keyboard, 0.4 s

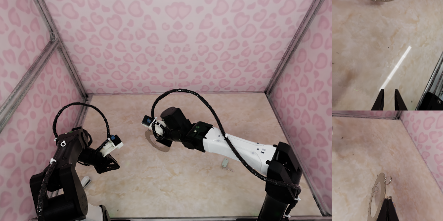R -48 667 453, -56 63 53, 39 -36 85, 2. L -225 769 344, 58 81 6, 58 -36 -73, 16. Camera 879, -1 77 64, 100 1 0

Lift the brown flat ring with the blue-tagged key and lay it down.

R> a12 f3 s5 i7 q12 l9 x2
